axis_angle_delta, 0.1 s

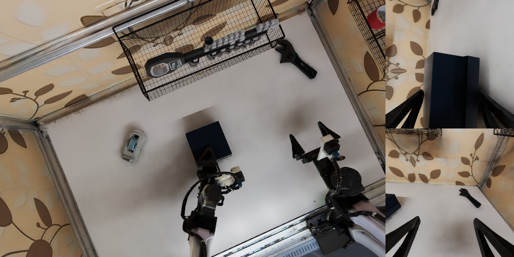R 339 -291 141, 98 0 -21, 0 -100 1, 93. L 379 17 56, 71 -47 -52, -60 -1 -80, 93. Camera 451 61 976, 5 -3 -100, -40 -91 0

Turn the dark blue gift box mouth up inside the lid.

right position: 0.0 0.0 0.0
left position: -2.0 -0.2 0.9; rotation: -0.09 0.90 -0.43 3.4; gripper: 9.3
